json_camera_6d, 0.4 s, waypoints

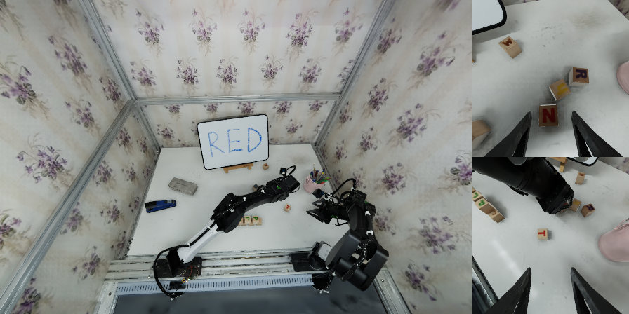R 366 245 832, -53 11 84, 67 -56 49, 51. L 246 165 992, 19 -5 98, 96 19 -18, 52. Camera 910, 0 -66 -76
{"right": {"position": [0.366, 0.245, 0.832], "rotation": [-0.520, -0.825, -0.222, 0.672, -0.555, 0.491], "gripper": 0.051}, "left": {"position": [0.246, 0.165, 0.992], "rotation": [0.178, -0.981, -0.083, 0.965, 0.190, -0.181], "gripper": 0.052}}

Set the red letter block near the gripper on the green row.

{"right": {"position": [0.366, 0.245, 0.833], "rotation": [-0.519, -0.826, -0.221, 0.671, -0.554, 0.492], "gripper": 0.052}, "left": {"position": [0.242, 0.186, 1.014], "rotation": [0.187, -0.980, -0.071, 0.968, 0.196, -0.160], "gripper": 0.052}}
